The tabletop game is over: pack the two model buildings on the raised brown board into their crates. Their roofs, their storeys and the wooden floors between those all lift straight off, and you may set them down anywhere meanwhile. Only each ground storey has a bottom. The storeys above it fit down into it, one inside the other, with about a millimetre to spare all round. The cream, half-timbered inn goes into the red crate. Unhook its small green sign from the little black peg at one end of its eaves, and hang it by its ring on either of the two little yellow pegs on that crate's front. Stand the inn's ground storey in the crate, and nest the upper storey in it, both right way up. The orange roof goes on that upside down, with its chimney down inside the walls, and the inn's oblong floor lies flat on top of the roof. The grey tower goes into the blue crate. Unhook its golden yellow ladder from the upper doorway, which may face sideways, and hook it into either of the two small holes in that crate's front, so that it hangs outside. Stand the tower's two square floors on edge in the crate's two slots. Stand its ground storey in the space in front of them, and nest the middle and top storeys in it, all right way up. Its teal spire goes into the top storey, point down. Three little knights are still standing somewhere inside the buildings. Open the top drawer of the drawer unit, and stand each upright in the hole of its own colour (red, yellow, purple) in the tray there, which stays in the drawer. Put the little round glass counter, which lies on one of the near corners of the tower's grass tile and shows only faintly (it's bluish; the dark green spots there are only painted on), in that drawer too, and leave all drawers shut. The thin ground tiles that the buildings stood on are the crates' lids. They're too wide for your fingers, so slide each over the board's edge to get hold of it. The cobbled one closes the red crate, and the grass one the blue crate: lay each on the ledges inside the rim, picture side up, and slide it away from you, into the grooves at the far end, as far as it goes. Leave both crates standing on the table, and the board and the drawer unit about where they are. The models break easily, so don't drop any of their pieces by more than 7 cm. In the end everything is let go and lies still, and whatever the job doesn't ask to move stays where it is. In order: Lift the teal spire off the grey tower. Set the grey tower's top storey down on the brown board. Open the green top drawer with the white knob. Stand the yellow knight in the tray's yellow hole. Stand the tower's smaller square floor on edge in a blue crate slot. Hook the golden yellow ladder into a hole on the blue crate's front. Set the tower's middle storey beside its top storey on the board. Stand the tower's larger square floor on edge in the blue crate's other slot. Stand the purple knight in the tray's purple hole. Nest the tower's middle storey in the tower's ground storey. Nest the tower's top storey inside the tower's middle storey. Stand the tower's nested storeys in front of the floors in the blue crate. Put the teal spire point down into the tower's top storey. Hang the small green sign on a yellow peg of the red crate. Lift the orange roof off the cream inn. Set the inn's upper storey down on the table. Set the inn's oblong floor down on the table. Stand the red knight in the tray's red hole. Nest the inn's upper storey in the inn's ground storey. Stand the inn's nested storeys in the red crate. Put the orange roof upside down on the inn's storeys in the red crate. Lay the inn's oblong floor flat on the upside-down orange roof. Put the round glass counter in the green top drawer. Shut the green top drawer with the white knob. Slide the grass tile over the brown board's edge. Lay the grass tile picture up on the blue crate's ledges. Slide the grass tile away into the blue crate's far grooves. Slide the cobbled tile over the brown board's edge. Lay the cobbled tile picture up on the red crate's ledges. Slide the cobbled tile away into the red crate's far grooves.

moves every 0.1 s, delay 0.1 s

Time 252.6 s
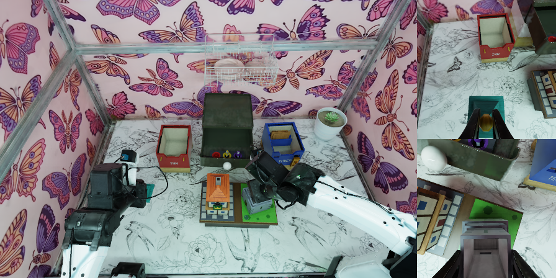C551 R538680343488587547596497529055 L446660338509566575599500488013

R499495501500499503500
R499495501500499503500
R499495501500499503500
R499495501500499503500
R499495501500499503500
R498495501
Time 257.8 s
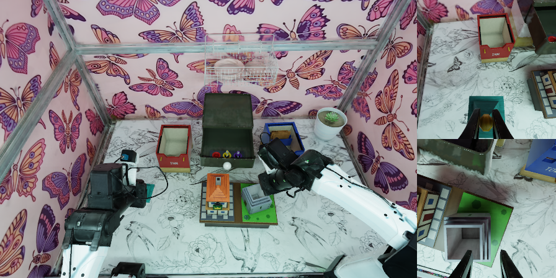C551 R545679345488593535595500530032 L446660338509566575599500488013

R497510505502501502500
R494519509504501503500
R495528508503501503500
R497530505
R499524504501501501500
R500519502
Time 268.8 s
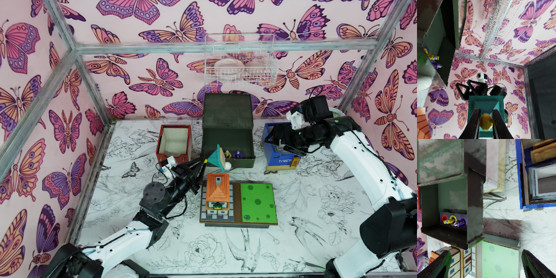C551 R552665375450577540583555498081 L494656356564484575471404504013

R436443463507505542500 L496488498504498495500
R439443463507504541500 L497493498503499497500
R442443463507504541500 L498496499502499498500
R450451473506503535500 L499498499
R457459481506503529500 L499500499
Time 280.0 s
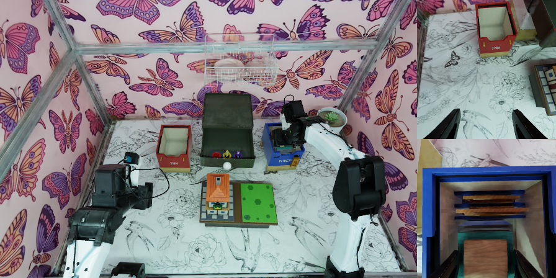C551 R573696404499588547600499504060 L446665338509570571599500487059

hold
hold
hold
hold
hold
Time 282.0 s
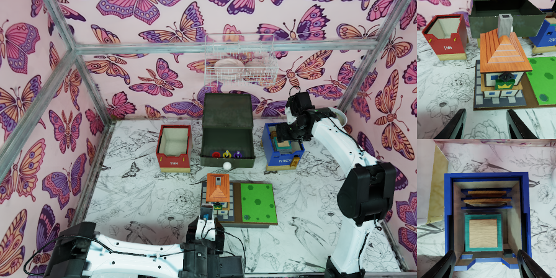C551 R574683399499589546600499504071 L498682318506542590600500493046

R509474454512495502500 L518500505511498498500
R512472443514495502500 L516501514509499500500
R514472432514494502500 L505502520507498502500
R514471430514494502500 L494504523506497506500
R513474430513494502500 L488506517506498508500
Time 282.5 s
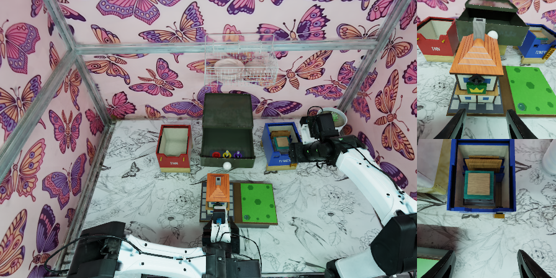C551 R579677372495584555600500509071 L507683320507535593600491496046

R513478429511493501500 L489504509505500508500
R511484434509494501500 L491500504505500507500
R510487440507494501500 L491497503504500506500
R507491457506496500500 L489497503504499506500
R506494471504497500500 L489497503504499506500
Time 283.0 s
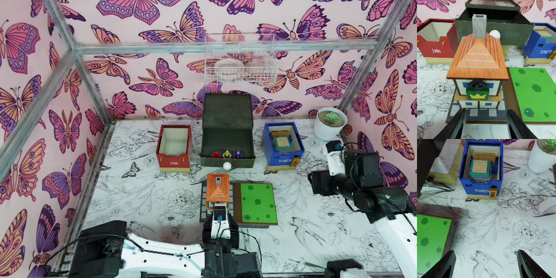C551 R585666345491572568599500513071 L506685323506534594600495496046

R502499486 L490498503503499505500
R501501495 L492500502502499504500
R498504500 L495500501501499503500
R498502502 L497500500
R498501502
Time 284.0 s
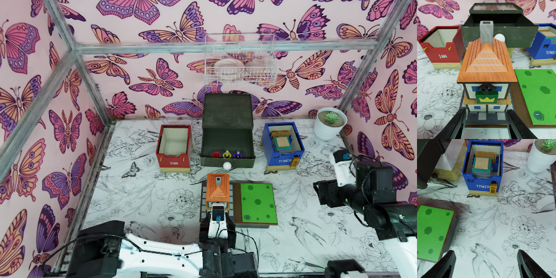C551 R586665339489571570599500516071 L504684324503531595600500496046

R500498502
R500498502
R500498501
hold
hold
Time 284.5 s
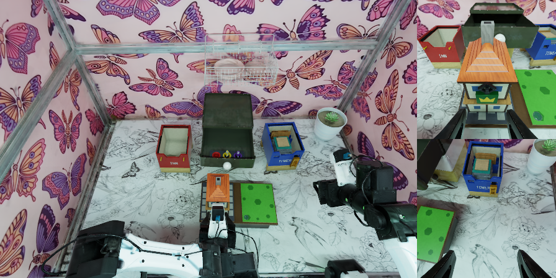C551 R586665339489570570599500516071 L504684324503531595600499497046

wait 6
L504501506501501499500
L508500511503502497500
L505502515503502498500
L501503515
L499501513501501499500
L498501510500500499500
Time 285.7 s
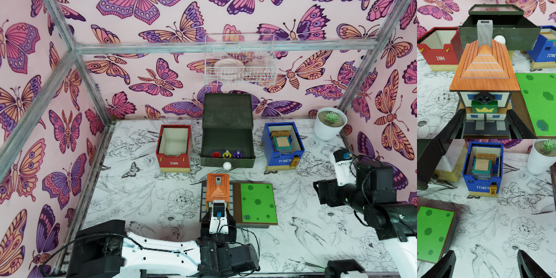C551 R586665339489570570599500516071 L504685328503529596600499497046

L499502506
L498503502
L499504500
L498504500
L498504500
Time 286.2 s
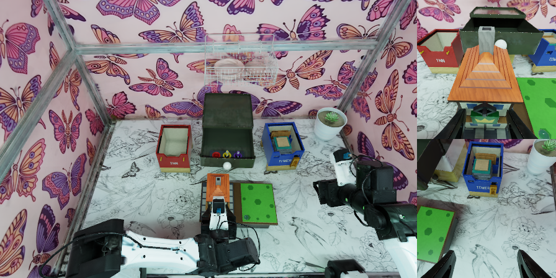C551 R586665339489570570599500516071 L504685330502528596600498498046

L498504500
L498503500
hold
hold
hold
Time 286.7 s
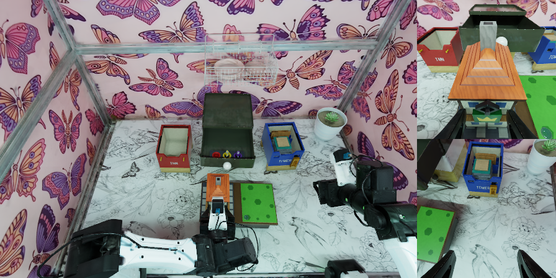C551 R586665339489570570599500516071 L504686330503529596600499497046

hold
L500500500501500500479
L500500500501500500479
L500500500501500500489
hold
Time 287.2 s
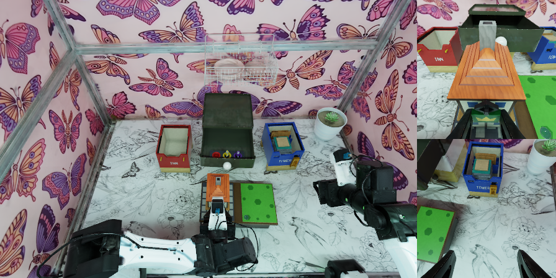C551 R586665339489570570599500516071 L504686330504529596600498497029

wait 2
L499500500500500501506
hold
L499497499500500499500
L498495499
L498493500501500498500
L498493499501500498500
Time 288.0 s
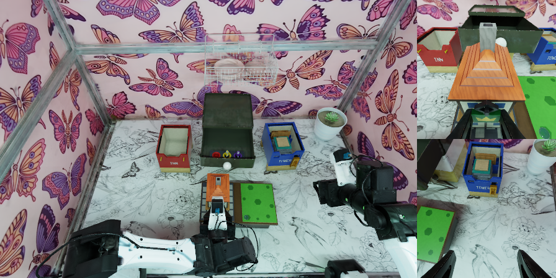C551 R586665339489570570599500516071 L504685330504529596600497496029

L499496500
L500497500
L500498500
L500497500
L500497500
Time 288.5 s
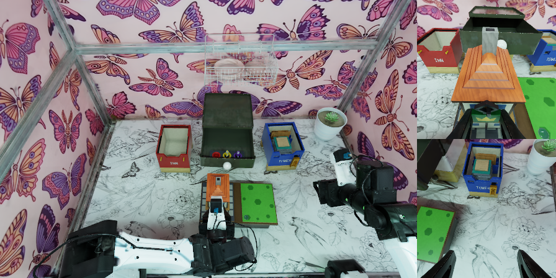C551 R586665339489570571599500516071 L504684330505529596600496496029

L500497500
L500498500
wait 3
L501499496500501499500
L501499492500503499500
L500499489500504500500
L499501487500504501500
L497502484499506502500
L495503482498507502500
L487509484494505503500
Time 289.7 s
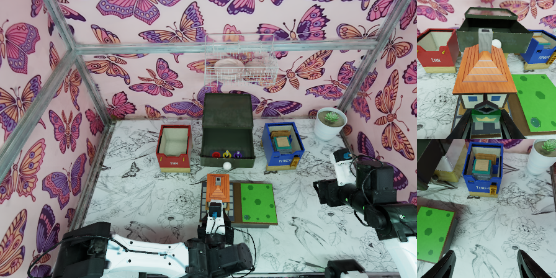C551 R586665339489570571599500516071 L504683326511528595599495490029

L482515487491504503500
L471527490485503506500
L463536489480503508500
L459538493474505509500
L458538497470507509500
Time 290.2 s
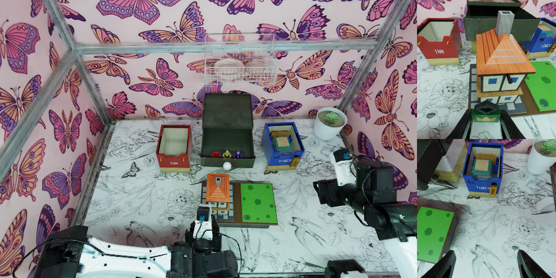C551 R586665339489570571599500516071 L495686322515539591599496486029

L460529511469507509500
L467521519469510509500
L474515526469512509500
L481510528468514507500
L486502532466514504500
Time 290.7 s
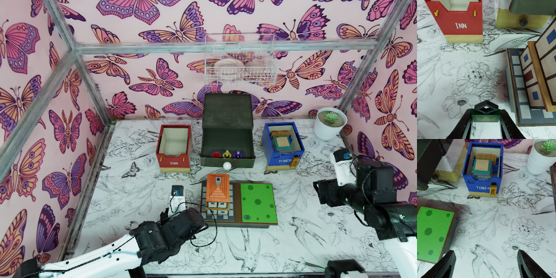C551 R586665339489570571599500516071 L474692333506567574600497495029

L485498535465512501500
L483500535465511501500
L481501532465509500500
L482498528468508499500
L482498526469506499500
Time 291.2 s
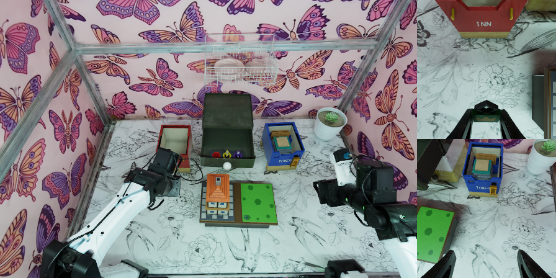C551 R586665339489570571599500516071 L461690353500590543600501498029

L483499522471504498500
L484499520472503498500
L487500516476502498500
L490501513479501498500
L493505511482501497500
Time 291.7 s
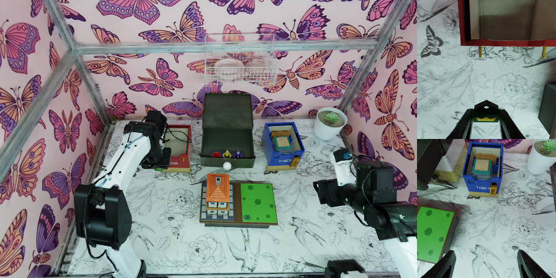C551 R586665339489570571599500516071 L451687370497598518600504498029

L495508514485500496500
L498516512489500496500
L502522510492500496500
L505524504494501496500
L506524504495500495500
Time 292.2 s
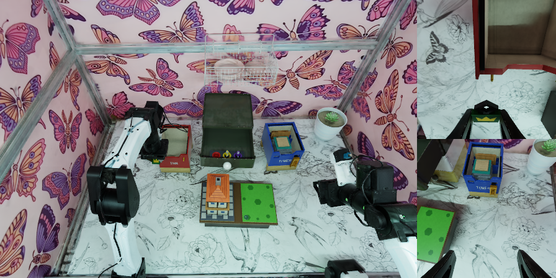C551 R586665339489570571599500516071 L448690377496600509600505498029

L505522502495500495500
L505522500495500495500
L505519498494500496500
L505516497495500496500
L506513498495500496500
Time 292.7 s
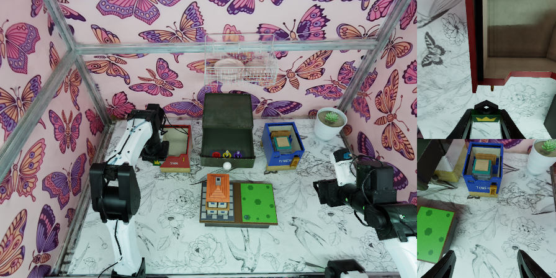C551 R586665339489570571599500516071 L448694378496600507600505497029

L506512497495500495500
L506511497495500495500
L506511497495500495500
L505510497496499496500
L503505498498499497500
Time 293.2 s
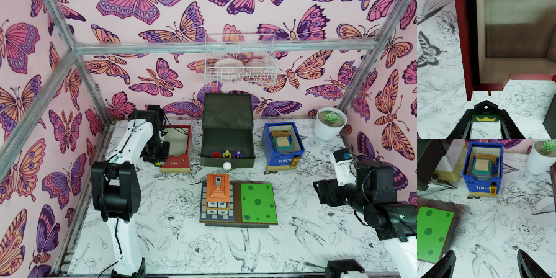C551 R586665339489570571599500516071 L449696378498600505600502497029

L502501499
hold
hold
hold
hold
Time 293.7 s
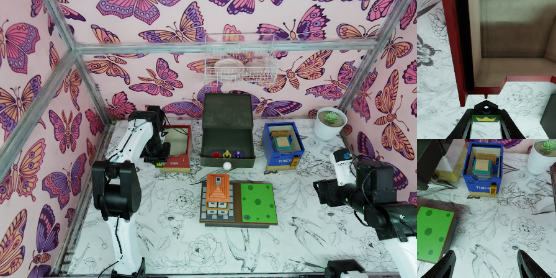C551 R586665339489570571599500516071 L450697378500600504600500497029

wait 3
L499502500499500501500
L499504500
L499506500498500501500
L500509500
L500510500497500501500
L500510500497500500500
L500507500
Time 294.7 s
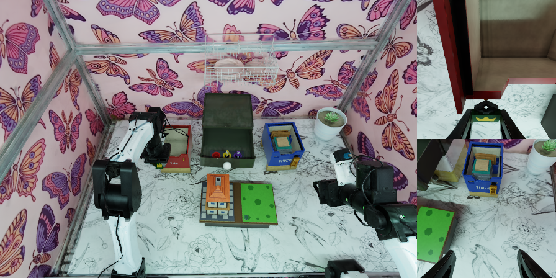C551 R586665339489570571599500516071 L450699378500600502600500497029

L500504500
hold
hold
hold
hold
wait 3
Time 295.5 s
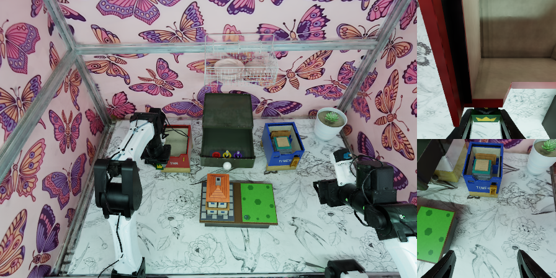C551 R586665339489570571599500516071 L449700378500600501600500497029

hold
L500501506505500500500
L501501511510499500500
L502502511513500500500
L503501511515500499500
L503501512515500499500
L503501512515499500500
L503500513516499500500
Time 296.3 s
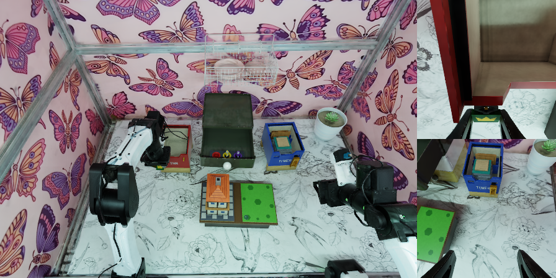C551 R586665339489570571599500516071 L450701378501599512600499497029

L503500513517499500500
L502500514517499500500
L502499514517499500500
L502499514517499500500
L501499513518499500500
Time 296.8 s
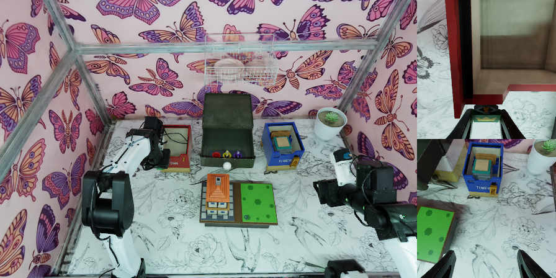C551 R586665339489570571599500516071 L450702379502596527600498498029

L501498512518499500500
L501498511518499501500
L501497511517499501500
L500497511517499501500
L500496510517499501500
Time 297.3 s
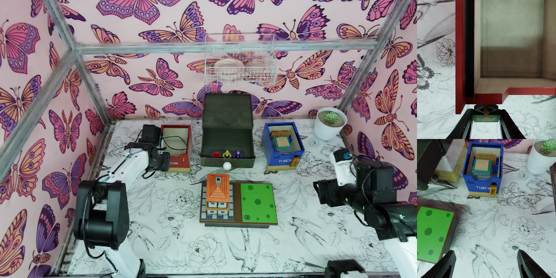C551 R586665339489570571599500516071 L450703381503590543600497498029

L500496509516499501500
L500495508516499502500
L500495508516498502500
L500495507516498502500
L500494507516499501500
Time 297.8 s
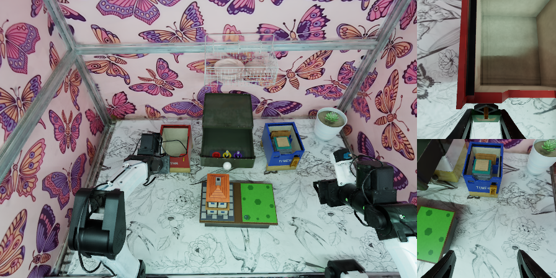C551 R586665339489570571599500516071 L450703382504582557600497498029

L500494507516499501500
L500494506516499501500
L500493506516499501500
L500493505515499501500
L500493505515499501500
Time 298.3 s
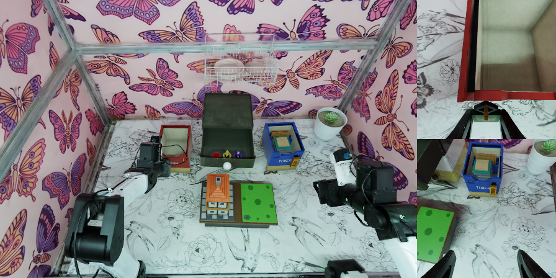C551 R586665339489570571599500516071 L450704383504572569600497498029

L500493504514499502500
L500493504514499502500
L500493503513498502500
L500497500511499502500
L499501497508499502500
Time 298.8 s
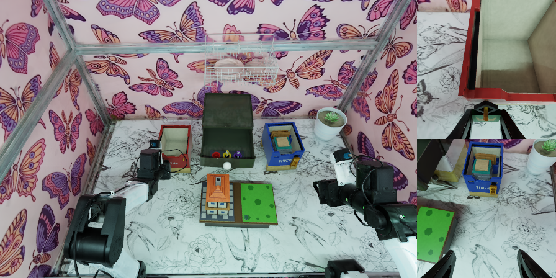C551 R586665339489570571599500516071 L450704384504562578600497498029

L499501497505499502500
L499500497503499502500
L499500497
L499501497
L500501497
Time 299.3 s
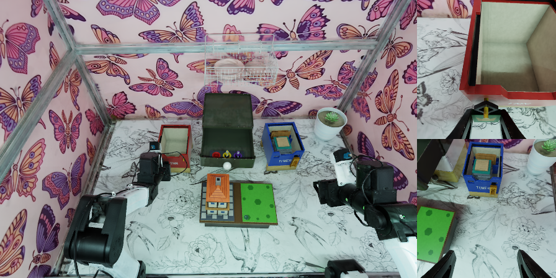C551 R586665339489570571599500516071 L450704384504558581600496498029

L500500497
L499501497
L500500498
L500500498
hold
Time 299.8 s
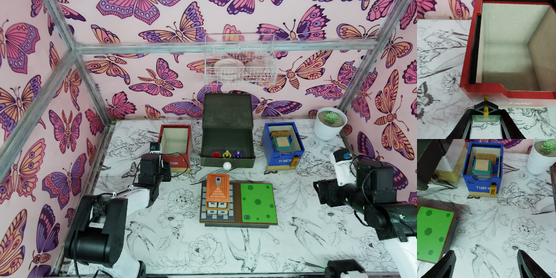C551 R586665339489570571599500516071 L450705384502557582600498499029

hold
hold
hold
hold
hold
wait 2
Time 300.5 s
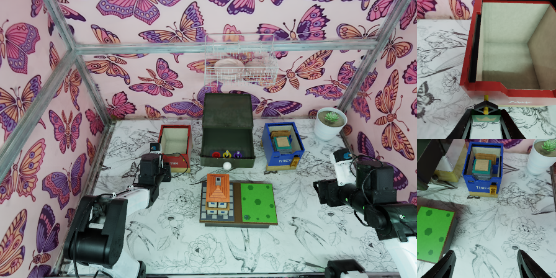C551 R586665339489570571599500516071 L450705384502557582600498499029

hold
R481497501501489500470 L500501500500500500516
R462493502502477500470 L500501500500500500516
R441489503503464501484 L500499501501501500511
R428486504504455501500 L501492506503501499500
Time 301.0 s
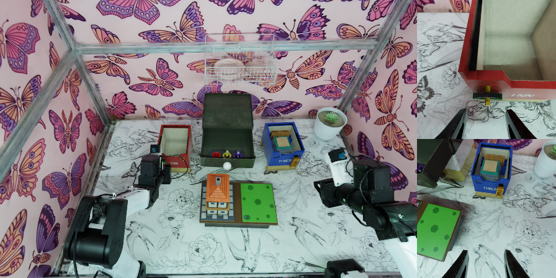C551 R580664339481570569596500526041 L449707382501560580600499499044

R421485503504451501500 L501488491500501499500
R419484502505450502500 L501487473496501500500
R420483500506449502500 L499475456494503500500
R421484498506449503500 L497470446492504500500
R422484496505449503500 L497463439489506501500
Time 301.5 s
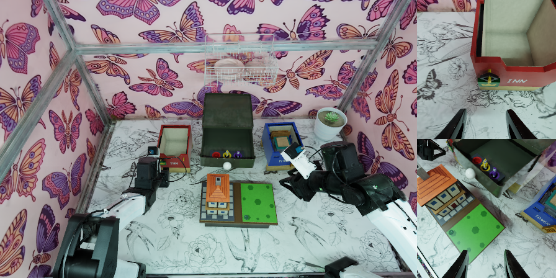C551 R552661342446571546566501575041 L449700374501561579600500499045

R423483495505450503500 L497462433486507501500
R428486497504455503500 L497460429484508501500
R435491497503459503500 L496455429484507501500
R447501496501471502500 L496459435486507500515
R456509496500480502500 L497464440486506500515
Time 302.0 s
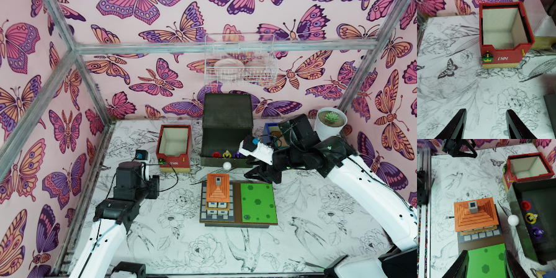C551 R524656346428568515517497598041 L447678351505566575600501492048

R470515492498488501500 L498473457490504500508
R478514493498493501500 L500475472495503499500
R486508495499495502500 L501485485498502499500
R490506496499496502500 L501492493
R494507496498497501500 L501495497
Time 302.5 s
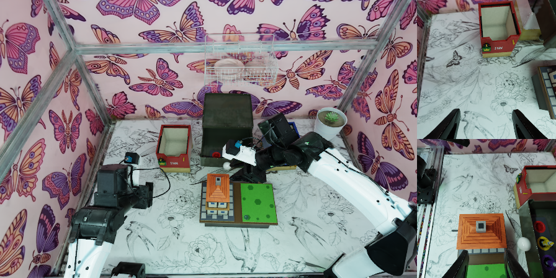C551 R514658345427568507506496600041 L445666338506570571599502489059

R495508495497497500500 L502494499
R495509495497497500500 L502492501
R495509495497497500500 L502491501502501498500
R496509495497497500500 L502491502502501498500
R497507496497498500500 L501493502
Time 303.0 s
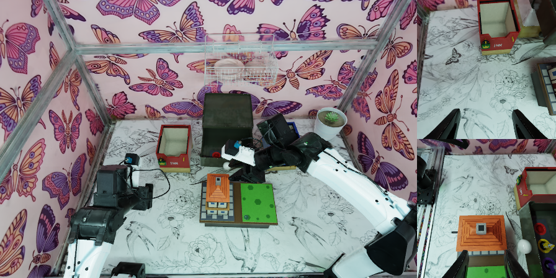C551 R514659345427568506505497600041 L445666338507571570599501489059

R498503498 L501498501
hold
hold
hold
hold
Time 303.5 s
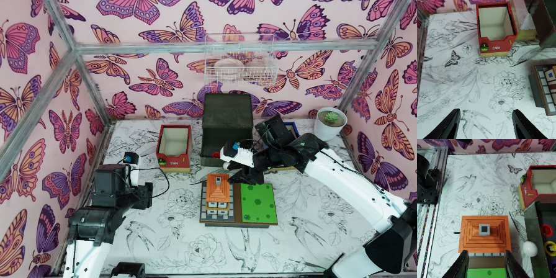C551 R513661344426568503504499600041 L446665338509570571599500488059

R490506502500501501500
R480512503500502503500
R477519502
R479521503499502501500
R485515505
R489511506500503499500
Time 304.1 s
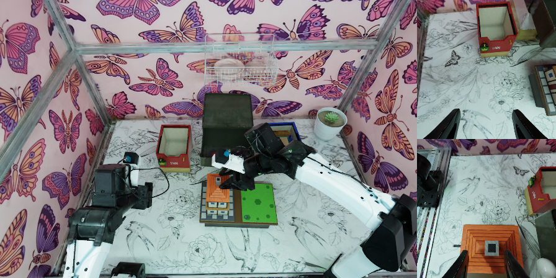C551 R506667342425566500501501600041 L446665338509570571599500488059

R494506505501503499500
R498503506501503499500
R501501506501504499500
R502501505501504499500
R502502505501503498500
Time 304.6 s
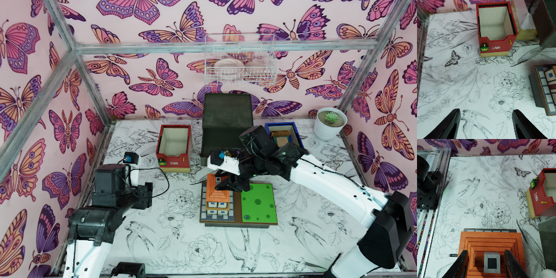C551 R503669342425566500501501600041 L446665338509570571599500488059

R502502505501503498500
R502501504500503499500
R502500503
hold
hold
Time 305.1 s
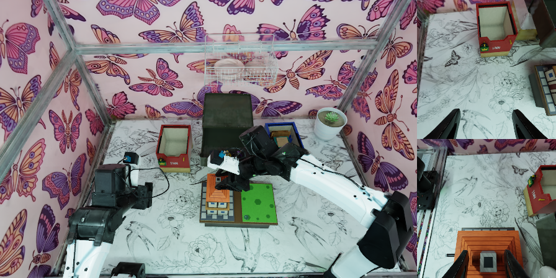C551 R504669343426567502503501600041 L446665338509570571599500488059

hold
hold
R500499500501500500469
R500499500501500500469
R500499500500500500484
